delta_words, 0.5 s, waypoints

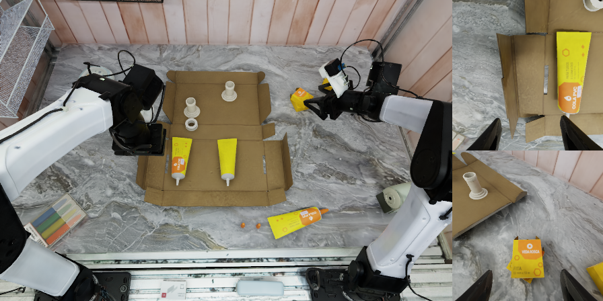R 279 629 504, -61 54 58, 69 0 72, 71. L -175 604 303, 0 100 9, 100 0 0, 63. Camera 702, 3 89 45, 100 -3 0

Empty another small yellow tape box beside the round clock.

R left 3 down 3 away 7 tipaway 2 tipleft 2 open 1 L right 0 open 1
